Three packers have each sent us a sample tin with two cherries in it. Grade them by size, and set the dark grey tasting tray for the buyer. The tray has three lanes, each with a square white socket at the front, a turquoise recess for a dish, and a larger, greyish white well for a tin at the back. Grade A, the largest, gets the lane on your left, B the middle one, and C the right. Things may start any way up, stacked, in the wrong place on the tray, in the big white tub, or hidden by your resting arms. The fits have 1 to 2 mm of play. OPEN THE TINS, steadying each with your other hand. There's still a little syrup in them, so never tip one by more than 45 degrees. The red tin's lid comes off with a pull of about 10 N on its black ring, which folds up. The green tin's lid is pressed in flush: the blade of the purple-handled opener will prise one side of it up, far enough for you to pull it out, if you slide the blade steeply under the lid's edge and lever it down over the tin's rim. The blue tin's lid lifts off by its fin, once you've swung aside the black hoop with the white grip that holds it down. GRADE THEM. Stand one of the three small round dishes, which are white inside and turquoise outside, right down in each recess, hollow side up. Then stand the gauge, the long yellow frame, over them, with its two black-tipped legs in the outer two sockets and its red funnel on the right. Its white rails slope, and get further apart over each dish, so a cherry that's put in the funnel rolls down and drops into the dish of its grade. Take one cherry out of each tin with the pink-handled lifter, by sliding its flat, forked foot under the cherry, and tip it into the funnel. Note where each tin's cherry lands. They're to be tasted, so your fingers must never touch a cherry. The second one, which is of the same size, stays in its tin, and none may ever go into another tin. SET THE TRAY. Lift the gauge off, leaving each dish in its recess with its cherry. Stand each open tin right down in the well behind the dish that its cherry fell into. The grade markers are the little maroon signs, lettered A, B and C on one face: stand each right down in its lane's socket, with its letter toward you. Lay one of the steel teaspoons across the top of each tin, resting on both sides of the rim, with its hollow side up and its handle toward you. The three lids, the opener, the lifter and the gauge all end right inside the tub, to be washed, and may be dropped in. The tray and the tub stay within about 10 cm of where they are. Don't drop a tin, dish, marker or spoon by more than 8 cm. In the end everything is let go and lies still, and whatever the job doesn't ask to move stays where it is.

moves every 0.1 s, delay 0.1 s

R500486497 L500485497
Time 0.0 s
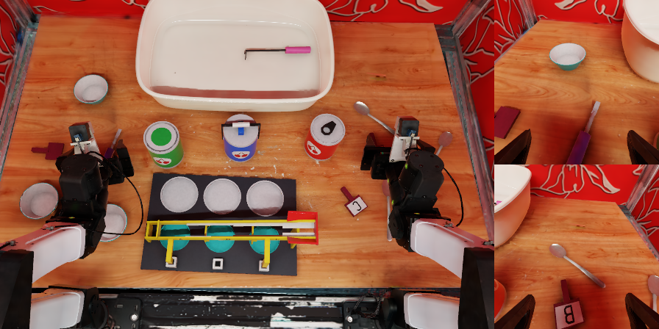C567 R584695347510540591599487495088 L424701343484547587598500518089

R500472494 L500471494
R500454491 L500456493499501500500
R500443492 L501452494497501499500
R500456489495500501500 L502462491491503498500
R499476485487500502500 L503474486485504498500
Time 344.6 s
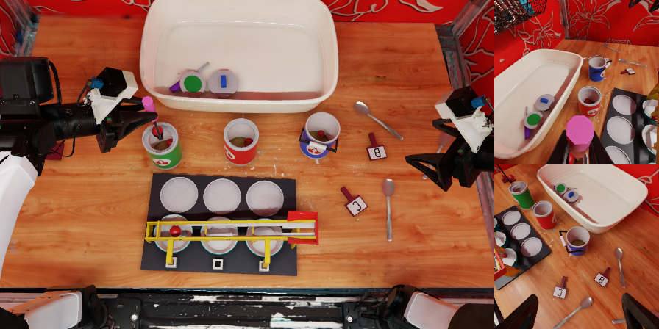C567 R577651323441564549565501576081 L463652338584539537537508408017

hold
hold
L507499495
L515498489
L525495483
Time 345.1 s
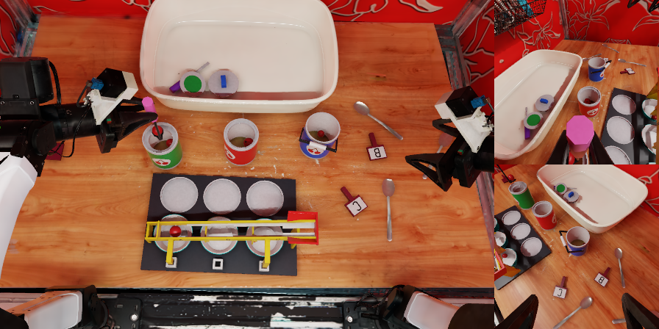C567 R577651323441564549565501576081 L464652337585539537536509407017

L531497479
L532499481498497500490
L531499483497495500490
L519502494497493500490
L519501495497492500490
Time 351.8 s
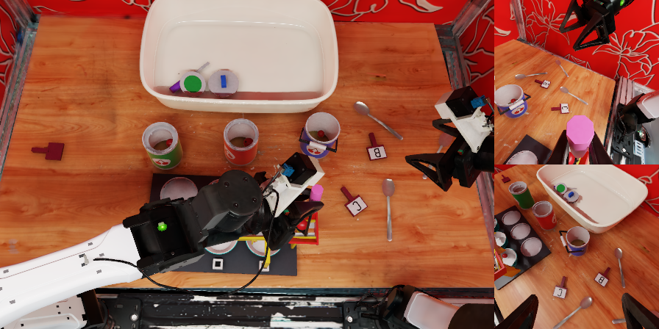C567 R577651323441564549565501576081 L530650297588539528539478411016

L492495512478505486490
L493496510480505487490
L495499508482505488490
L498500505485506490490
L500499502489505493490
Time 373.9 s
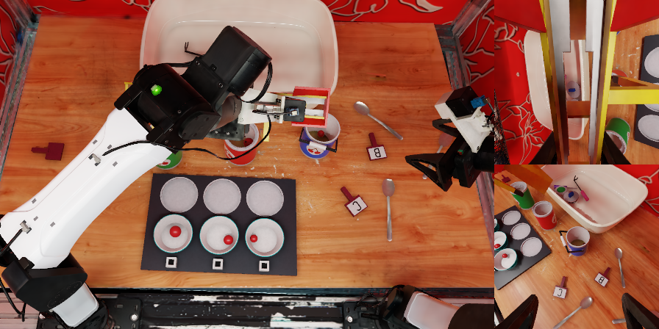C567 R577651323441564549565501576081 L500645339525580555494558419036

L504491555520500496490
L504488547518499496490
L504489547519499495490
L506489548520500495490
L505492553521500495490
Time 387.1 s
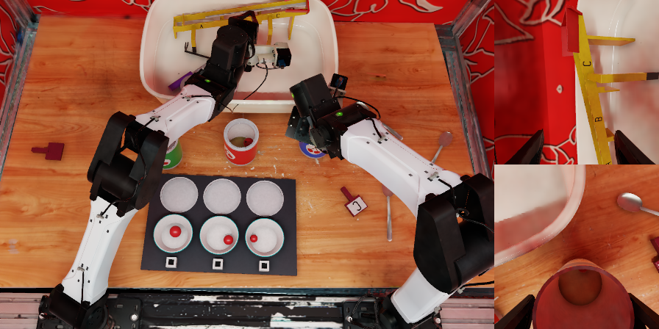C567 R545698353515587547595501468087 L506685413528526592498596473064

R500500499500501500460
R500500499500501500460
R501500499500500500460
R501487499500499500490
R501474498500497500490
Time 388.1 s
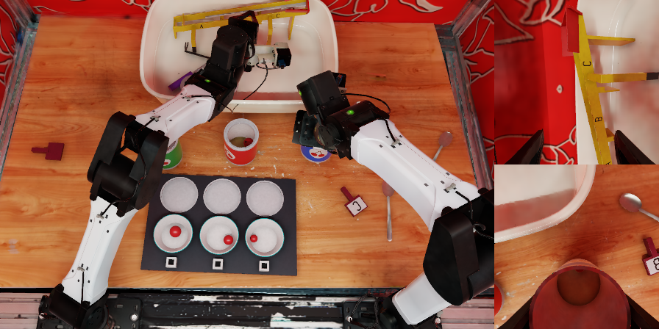C567 R545693349510589544598498481076 L506685413528526592498596474064

R481450474505469501490
R477460470504469501490
R472466467504468501490
R469473464503468501490
R469477464503468501490
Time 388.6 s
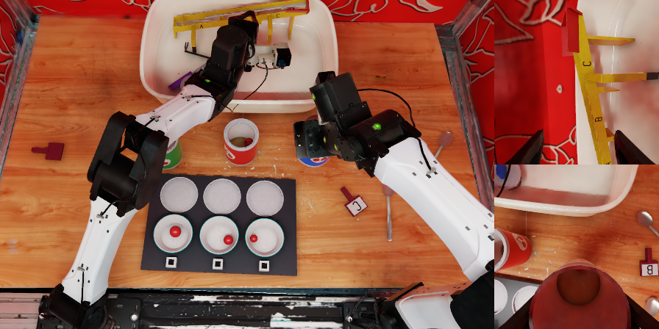C567 R538678338491588547598500519076 L506685413528526592498596474064

R468482465503469502490
R467484466503469502490
R466488468504469503490
R466490470504469504490
R466495475505469504490
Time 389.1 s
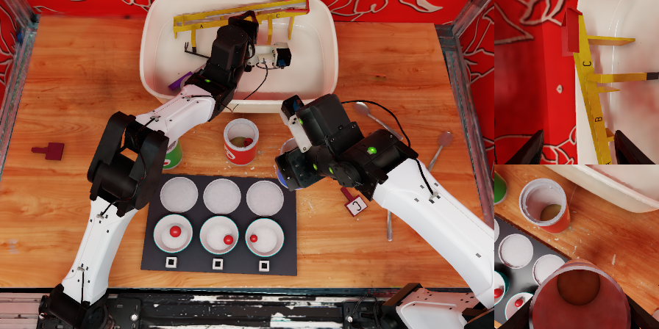C567 R528677326477589539587500550076 L506685413528526592498596474064

R466495481506471505490
R471491489507477506490
R474491495506480507490
R477493498506482507490
R477496498505482506490
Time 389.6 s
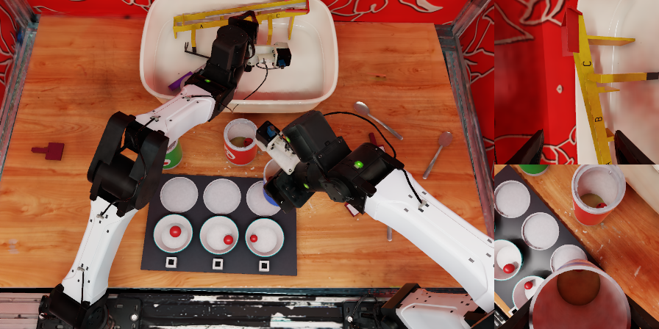C567 R520682318467590529567501574076 L506685413528526592498596474064

R480497499505485506490
R482497499504486506490
R484495500504487506490
R484495501504488506490
R485496502504488505490
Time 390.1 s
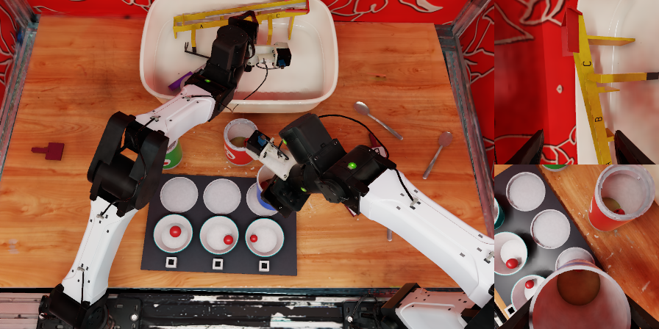C567 R517685316462589524556501583076 L506685413528526592498596474064

R487497502504489505490
R488495502504490506490
R489493502504492506490
R489490502503494506490
R489488504503496506490
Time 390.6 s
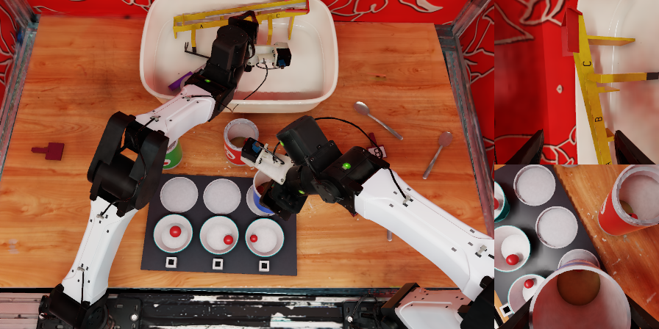C567 R515688315460589521548501588076 L506685413528526592498596474064

R490488504503497506490
R490488504503497505490
R491487504503497506490
R492488504503498505490
R493489504503498504490
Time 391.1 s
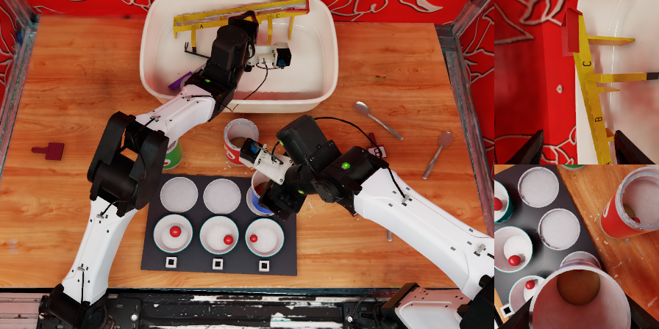C567 R514688315458589520546502589076 L506685413528526592498596474064

R495490503503499503490
R496491503502500502490
R498492502
R499494501
R500497500
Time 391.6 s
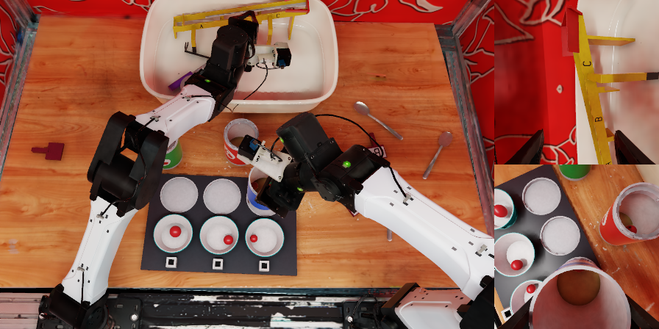C567 R513686316455587521545501589076 L506685413528526592498596474064

hold
hold
hold
hold
hold
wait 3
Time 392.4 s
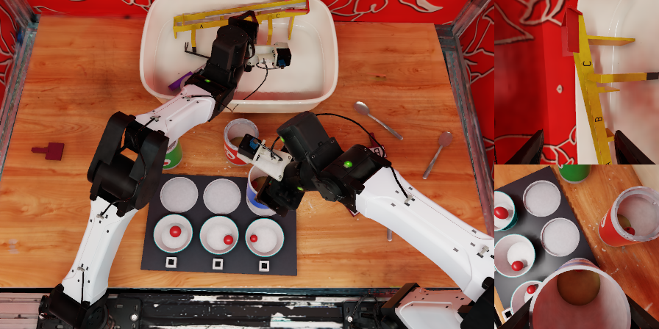C567 R512685317455587522545501589076 L506685413528526592498596474064

hold
R503508500
R504514500
R503520500
R503526500
R502522500
R501521501
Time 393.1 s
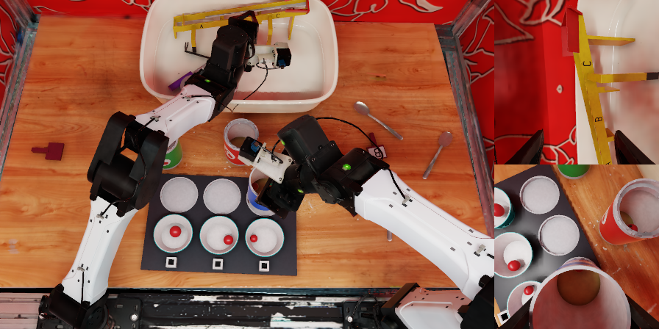C567 R513688316455587522546501589076 L506685413528526592498596474064

R501520501
R501522500
R502522499
R501519500
R501517500
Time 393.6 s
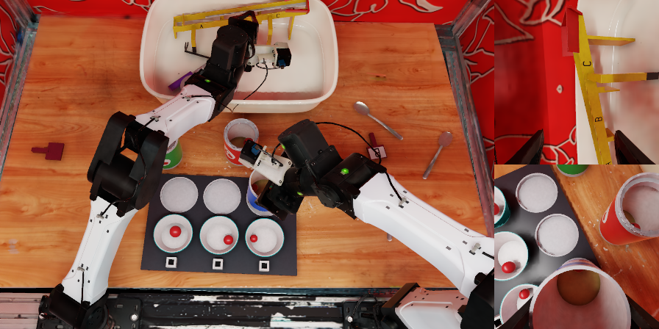C567 R513691317454586523546500589076 L506685413528526592498596474064

R502516499
R502517498
R503517498497500498490
R502515498497500498490
R501511499
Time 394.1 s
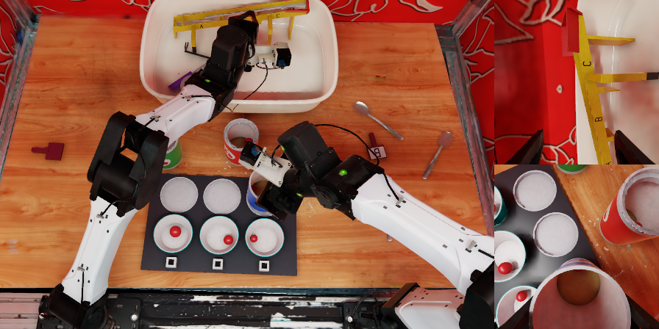C567 R513692317454586523546500589076 L506685413528526592498596474064

R500506499
R499503500
R499503500
R499505500
R500508499
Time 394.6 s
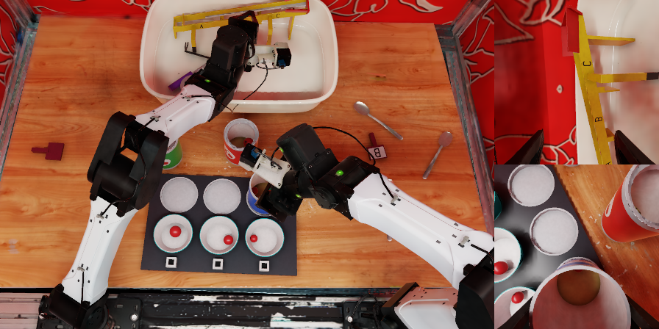C567 R513696317455587522546501589076 L506685413528526592498596474064

R500506499
R500503499
R500504499
R500504499
R500503499
R500503499
R500503499
R500504499
R500503499
R500503499
R500503499
R500503499
R500503499
R500503499500500500514
R500503499500500500512
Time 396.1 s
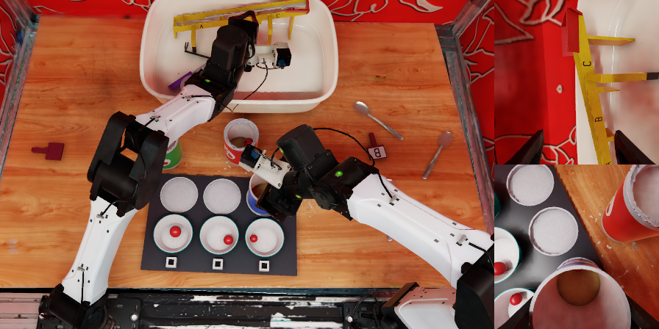C567 R513696317455586522546501589076 L506685413528526592498596474064

R500503499500500500511
R501501498
R502501498
R502501498
R502501498 L495496487494499500500
R502501498 L490492473488498500500
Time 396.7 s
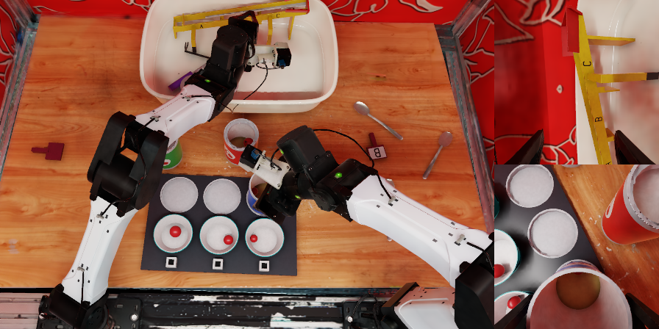C567 R513697317454586523546501589086 L506685412528526592498596473064

R503501498 L488490470486497500500
R502500498 L486480467486497498500
L486480464485496498500
L483491459482496499500
L481497456480496500500
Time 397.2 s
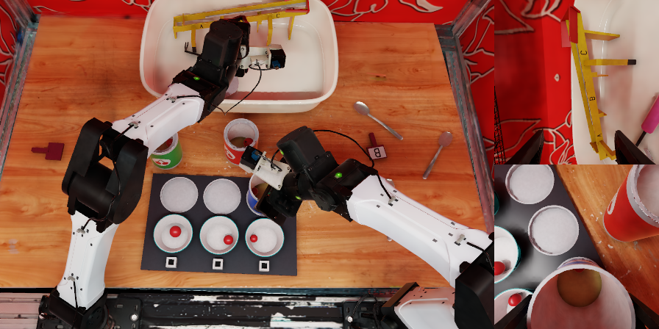C567 R513698316455586522546502589086 L501678402526539589499592460064

R500499501 L480500454479496500500
L479501453478496500500
R500499501 L478501452478496500500
L477502450478496500500
L477505449477497500500
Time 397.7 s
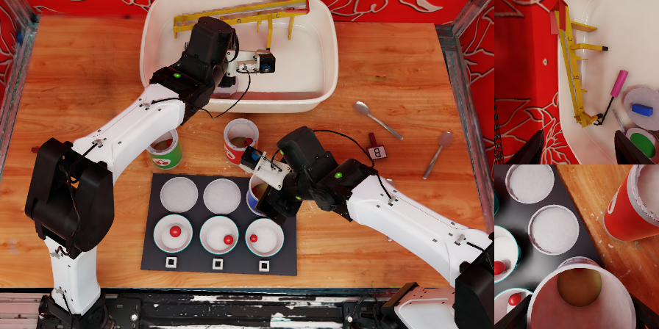C567 R514698316455587522546502589086 L493672387521555581503582443064

L476507448477497499500
L476509448477497499500
L475510447476496499500
R505490499 L474511447476496499500
R509481496 L472512447476496499500
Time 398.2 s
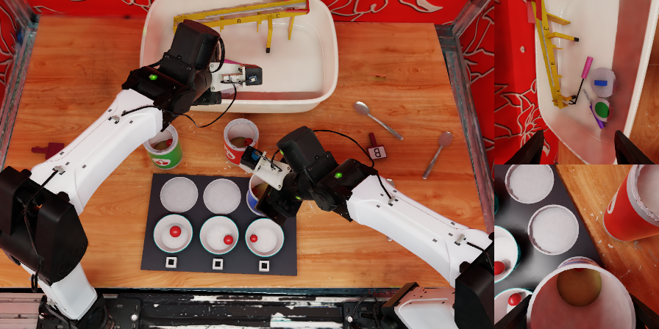C567 R514698316455587522546502589086 L485670371520571568506568427064

R512473494 L472513446476496498500
R514463494501499500500 L474514445476496498500
R515460494501498499500 L475515444476496498500
R516462493499497498500 L476516445476496498500
R512466498498496496500 L476516445476496498500
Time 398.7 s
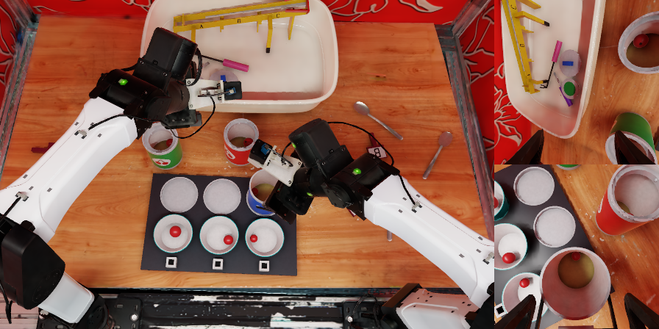C567 R518687316456587523547501588086 L476670355519583552511551415064

R507469504497495494500 L476516444476496497500
R502471509496494494500 L478516445476496497500
R497483515495495493500 L478515444476496496500
R494493517494495492500 L479514443476496496500
R492497518494495492500 L480514444476497496500
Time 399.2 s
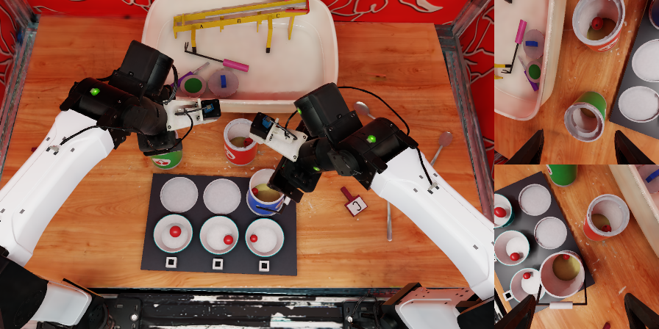C567 R518674321459588522545498589086 L468673341520591536516533407064

R490499521495495493500 L481511443476497496500
R489501524496495493500 L481509442476497495500
R488503524496496493500 L481507442476497495500
R486509526496496492500 L487505454481498497500
R485514525496496492500 L494504467485500498500
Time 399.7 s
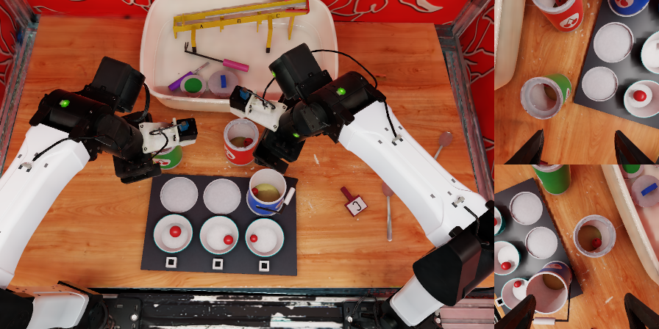C567 R511672334465592516541500591086 L459675324523596516523511403064

R486516522496496492500 L499505477489501499500
R489520515496496493500 L499505481491500499500
R493521508496496494500 L499504483492500499500
R494520504496496495500 L499504484492500499500
R494517503497496496500 L498503487493500500500
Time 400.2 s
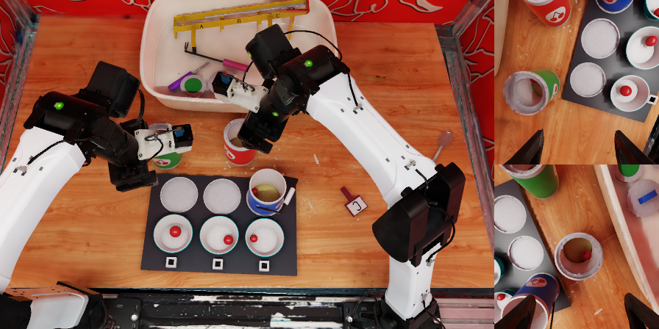C567 R507678343471595512539500592086 L458676320524597510523504403064

R493514503498497496500 L498502491495500500500
R493513501498497497500 L499502495
R493512500498497497500 L499501498
R494512500498497497500
R494512500498497497500
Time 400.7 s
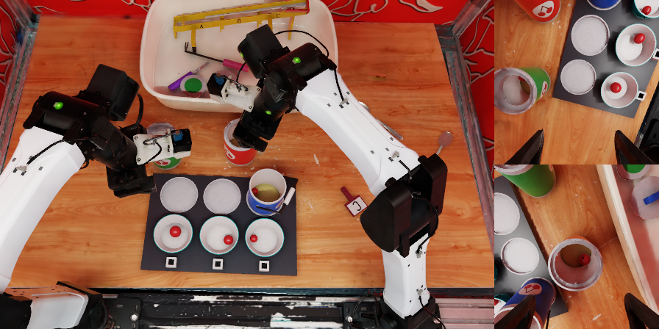C567 R505682345473596511538500592086 L458676317524597505523499403064

R494512500498497497500
R495510499499497498500
R497508498499497498500
R498506497499497498500
R497506497499497499500
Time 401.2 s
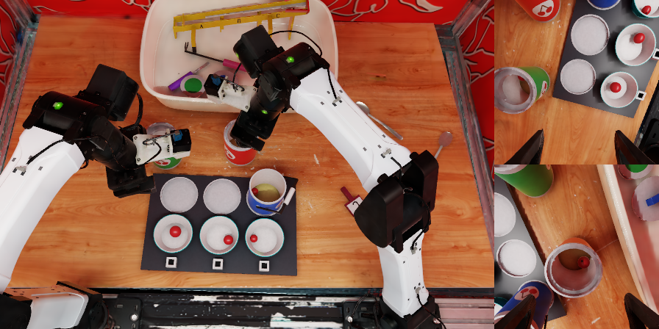C567 R504684346474596510538500593086 L458676317524597505524499403064

R497506497499497499500
R497506497499497499500
R497506497
R498506498
R499504498
R500502499
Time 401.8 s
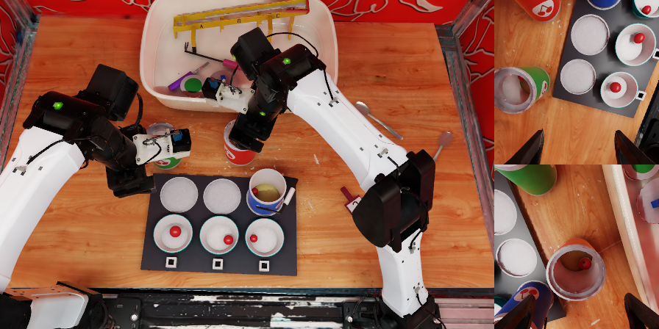C567 R503685346475596509535500594086 L458676317524597505524499403064

hold
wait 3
R499508499
R497515498
R496514499
R495505501
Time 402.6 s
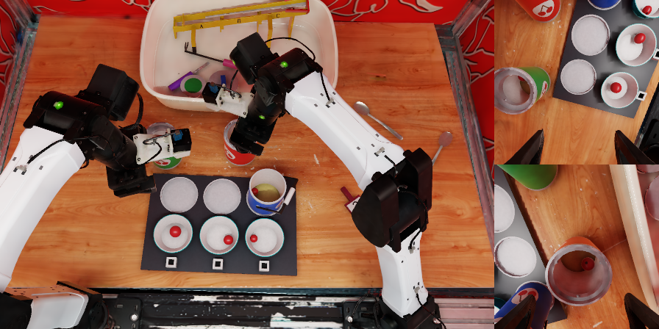C567 R504689345477597507535502594086 L458676317524597505524499403064

R495497504
R497497504
R497504503
R495510503
R495514503
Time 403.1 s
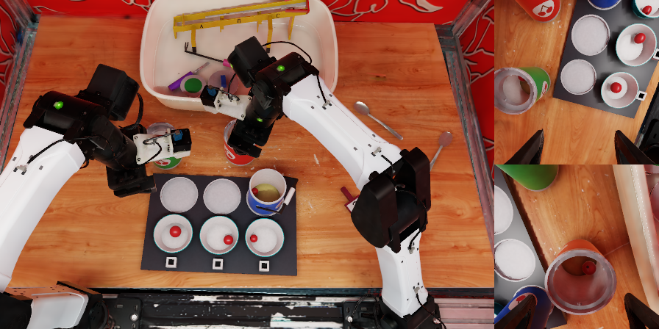C567 R503690345476597508534501594086 L458676317524597505524499403064

R494512504
R494511504
R495511504
R496512503
R496512503
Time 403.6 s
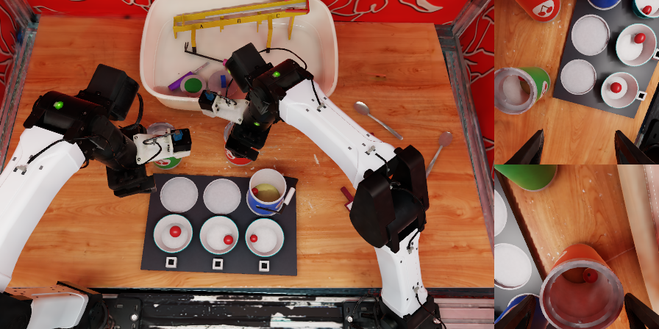C567 R501694345475597508534500594086 L458676317524597505524499403064

R496512503
R497509503
R498506502
R499504501
R499503501
